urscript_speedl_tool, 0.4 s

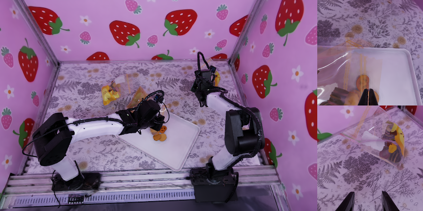R 235 771 623, 15 64 75, 91 20 -36, 39. L 23 783 431, 51 70 49, 81 -22 -54, 2. Camera 913, 1 84 54, 100 -2 0

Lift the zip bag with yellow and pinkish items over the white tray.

speedl(in_tool([0.074, 0.016, 0.067, 0.02, -0.15, 0.41]), a=5) # right
rq_move(153) # right
speedl(in_tool([-0.001, 0.009, 0.006, 0.16, -0.01, 0.10]), a=5) # left
rq_move(255) # left
